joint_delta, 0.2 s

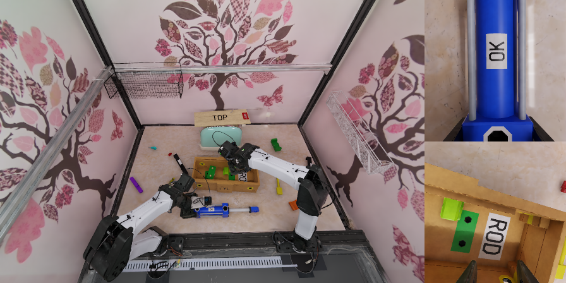R joints 47 106 91 -65 23 31, 315 -73 138, 39 -16 -91, 17 -96 24, 39. L joints -31 67 32 -42 21 56, 144 148 45, 0 -42 -91, -100 0 0, 54. Camera -128 71 888, 64 -1 -77, -2 -100 -1

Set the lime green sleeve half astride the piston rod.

R514532517601471616501 L500500500500500500488
